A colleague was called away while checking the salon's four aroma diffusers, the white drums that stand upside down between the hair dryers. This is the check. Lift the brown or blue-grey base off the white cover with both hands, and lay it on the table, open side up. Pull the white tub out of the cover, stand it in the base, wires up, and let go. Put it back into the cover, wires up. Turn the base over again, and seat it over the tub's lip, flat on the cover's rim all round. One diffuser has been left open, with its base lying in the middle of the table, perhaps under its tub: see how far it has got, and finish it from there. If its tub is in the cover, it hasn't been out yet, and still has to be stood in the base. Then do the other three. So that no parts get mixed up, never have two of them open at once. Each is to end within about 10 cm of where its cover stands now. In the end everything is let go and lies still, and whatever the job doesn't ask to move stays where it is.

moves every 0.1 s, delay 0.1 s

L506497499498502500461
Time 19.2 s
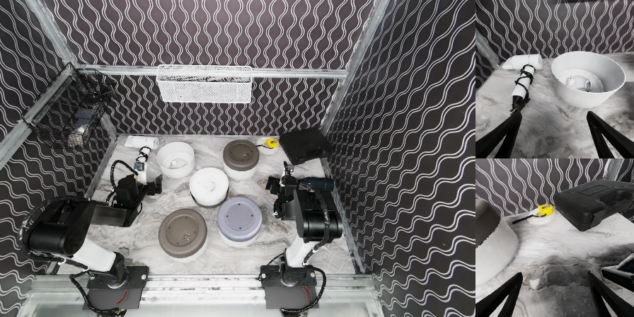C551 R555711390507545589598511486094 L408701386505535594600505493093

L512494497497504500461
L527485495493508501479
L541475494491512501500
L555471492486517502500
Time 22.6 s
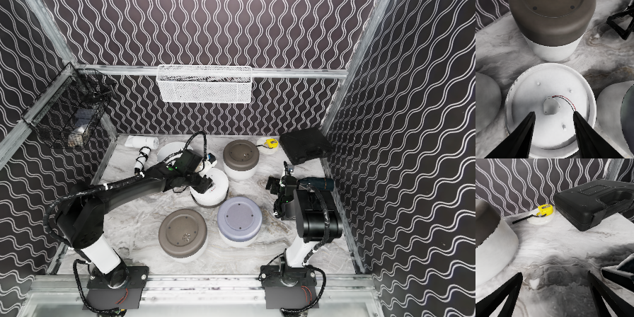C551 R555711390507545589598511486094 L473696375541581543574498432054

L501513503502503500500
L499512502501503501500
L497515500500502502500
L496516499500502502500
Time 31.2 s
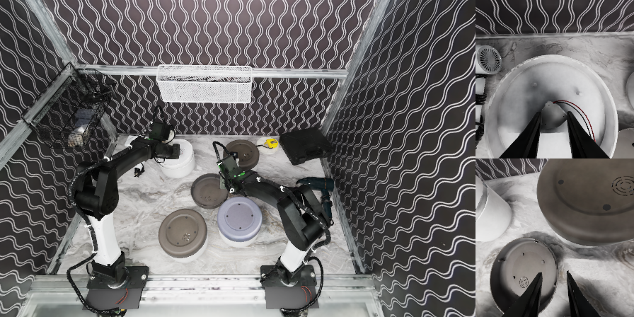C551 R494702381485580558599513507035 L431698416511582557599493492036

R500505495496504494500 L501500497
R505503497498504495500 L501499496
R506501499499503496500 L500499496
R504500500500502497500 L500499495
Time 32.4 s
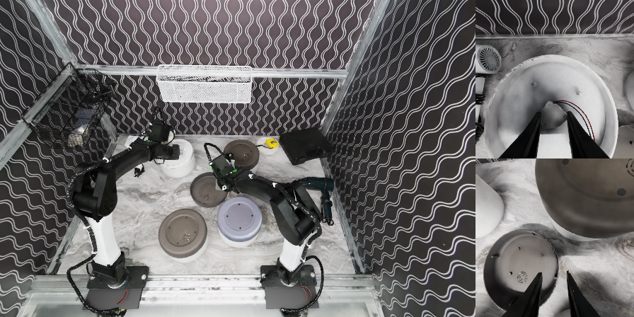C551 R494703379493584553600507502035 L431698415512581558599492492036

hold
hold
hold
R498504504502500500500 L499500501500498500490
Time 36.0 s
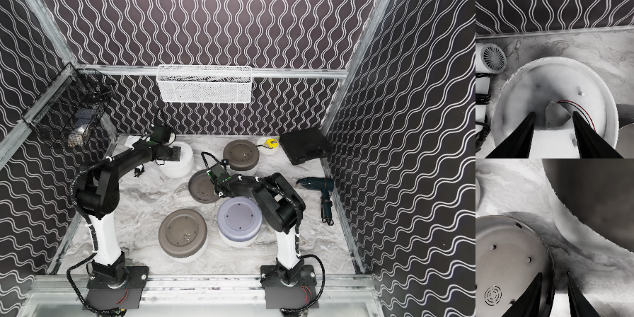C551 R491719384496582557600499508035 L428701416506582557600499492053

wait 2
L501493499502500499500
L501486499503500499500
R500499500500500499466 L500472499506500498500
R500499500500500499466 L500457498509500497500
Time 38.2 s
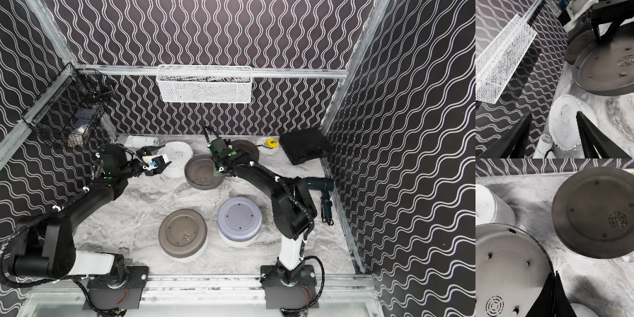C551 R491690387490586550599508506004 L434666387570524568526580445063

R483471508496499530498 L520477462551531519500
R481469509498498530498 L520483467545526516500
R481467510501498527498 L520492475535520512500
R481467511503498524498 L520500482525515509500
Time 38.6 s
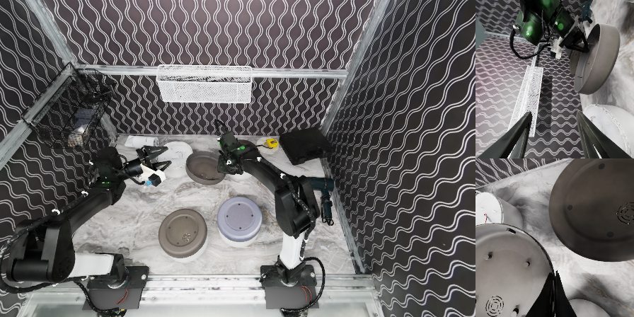C551 R492690388475587542596527501004 L439658379584508554499599486063

R483468509504498519498 L518507490515510505500
R485470507505498515498 L516513495506507503500
R487471507506499512498 L511513496502504501500
R488471508507499511498 L507511495
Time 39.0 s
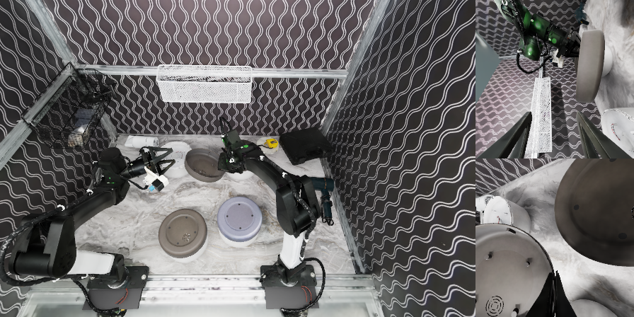C551 R490689388467586539593536501004 L444658378588504548493600504063

R489471508507499510498 L503509495
R491473508507499509498 L502510495
R494478506506500506498 L502512495497501500500
R496485505504500504498 L502512495496501500500
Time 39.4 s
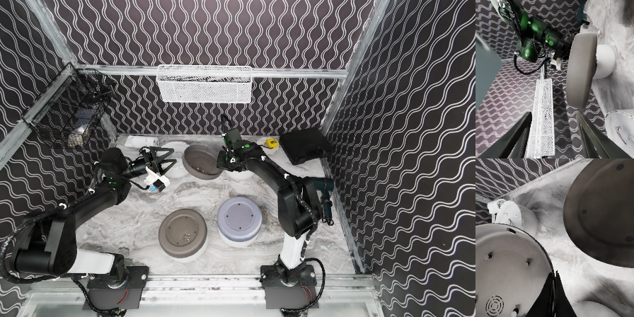C551 R488685389461582542591542503004 L445657378588503547493600507063

R498493503 L501510496496501500500
L501505498
R501503500 L500503499
R502503500 L500503499
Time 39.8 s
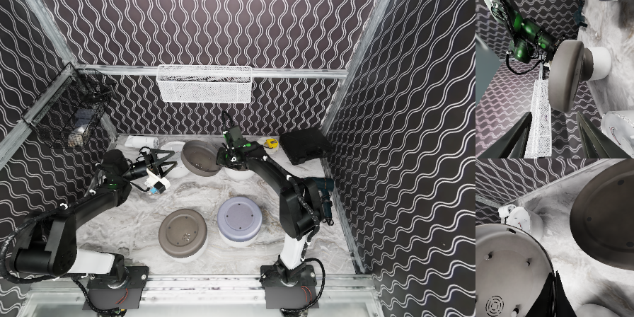C551 R487682390458579544589545504004 L445659377589504546493600505063

R501503500 L500503499
R501503500 L500502499
R501503499
R501503500
R501503500
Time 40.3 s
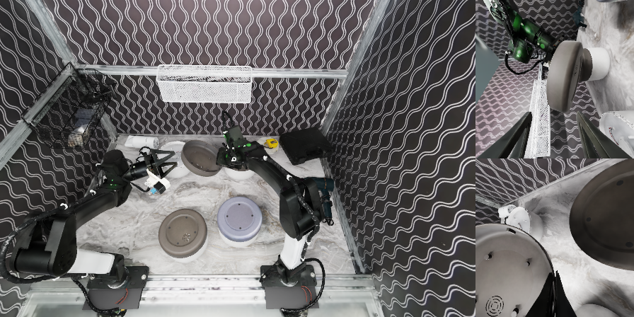C551 R487682390458579544589545504004 L445660377589504546493600504063

R501503499
R501503499
R501503500
R501503499 L503500501
R501503499 L505501501
R501503500 L511502503501500501500
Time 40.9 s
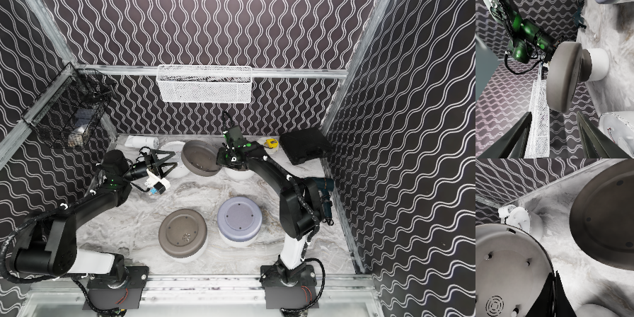C551 R487682390458579544589545504004 L445660376589505546493600503063

R501503500 L513502504
R501503500 L510501505
R501503499 L508499507503498501500
R500502499 L506497508503497501500
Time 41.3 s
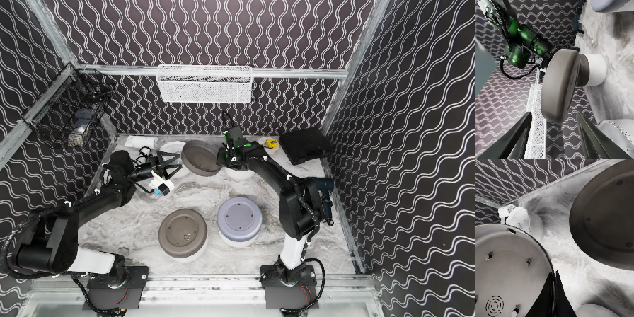C551 R487682390458579544589545504004 L449663376590506543493600501063

R500502500 L508496507504498501500
R500502500 L508494507505498501500
L507493508505497501500
L507492509506497502500
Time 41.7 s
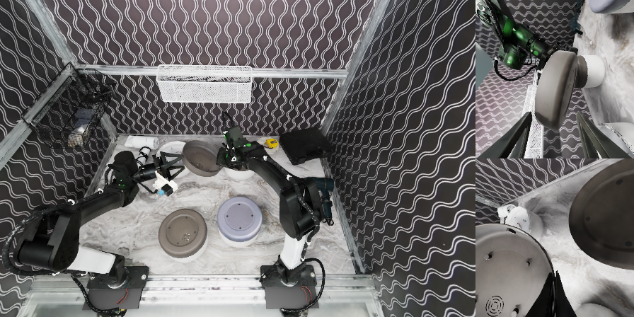C551 R487682390458580544589545504004 L452665376590508543492600499063

L504490508506497501500
L502489508506498501500
L500490508506498501500
L500490507506498501500
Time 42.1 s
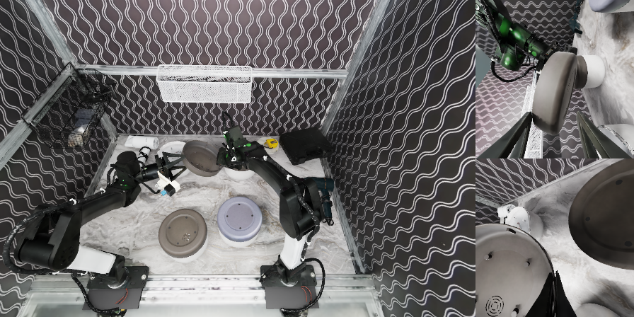C551 R487682390458580544589545504004 L453665376589508544491600499063

L500490507506498501500
L500489507506498501500
L500491505505499500500
L500495503503499500500
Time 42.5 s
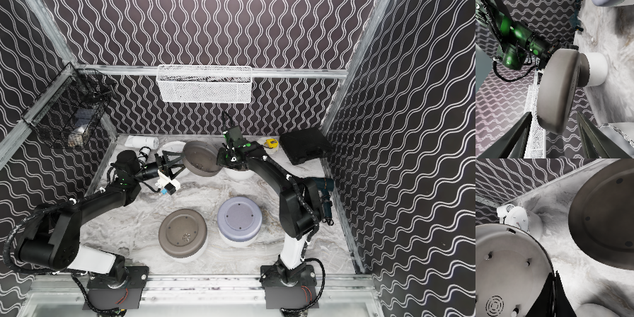C551 R487682390459580544589544504004 L453663378589507545491600502063

L500498501
hold
L500498500
hold
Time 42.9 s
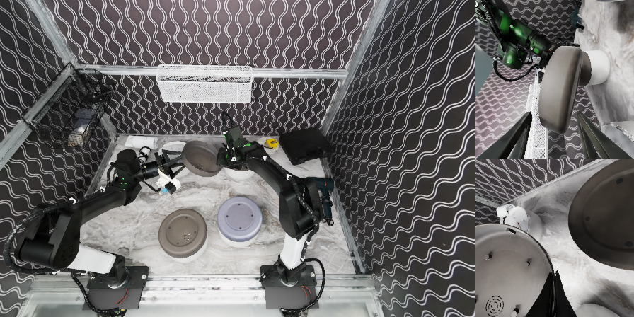C551 R487682390459580544590544504004 L453663378589507546490599503063

L500498500
hold
hold
hold
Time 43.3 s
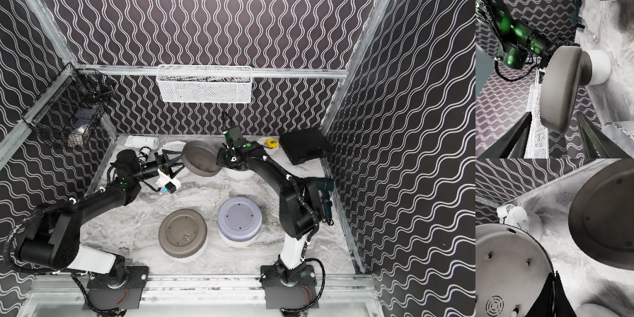C551 R487682390459580544589545504004 L453663378589506546490599504063

hold
L502500500
L504500501
L503500501500500500463
L502500501500500500463
L500500502500500500481
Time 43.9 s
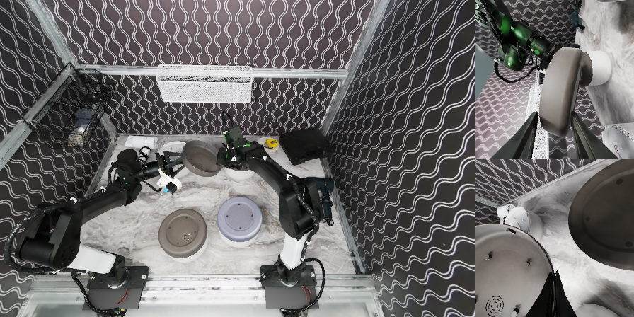C551 R487682390459580544590544504004 L454663378589507546490599504044

L500498501500500500486
L500498501500500500486
L500498501500500500486
R499501499499500500532 L500498501
R499501499499500500532 L500498500
R501499499499500500520 L500498500
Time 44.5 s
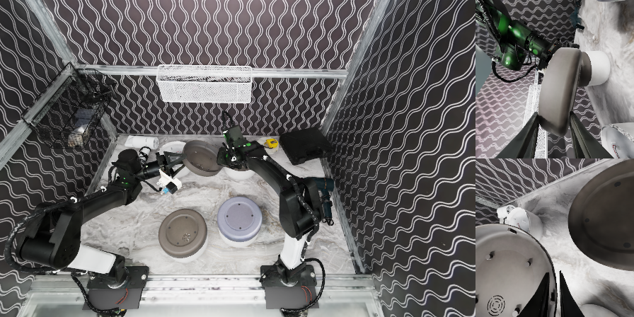C551 R487681391459579545589544504024 L454663379589507546490599503041

R504499499 L500496500
R509490500 L500496500
R514482501 L500496500
R522476501499500497500 L500498500
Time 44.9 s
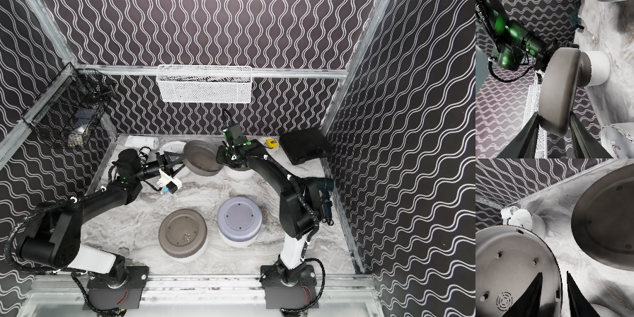C551 R487678391457578545589546504035 L454663379589508546490599503041

R528475499499499496500 L499498500500500499490
R534483491499498492500 L496498502494498497490
R538488485500497490500 L494498504487497494490
R545491478502496486500 L489498506477495490490
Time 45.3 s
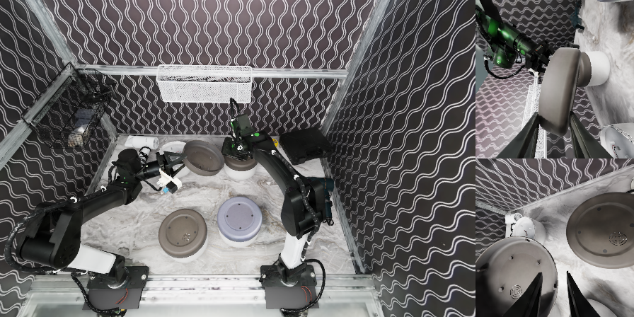C551 R493671394459579546589545504035 L454663379589508546491600501041

R551489475505495484500 L485499509468493487490
R558492472505495481500 L479500512459490483490
R562497471504495478500 L477501513452488479490
R563500472503495476500 L475503513445486475490
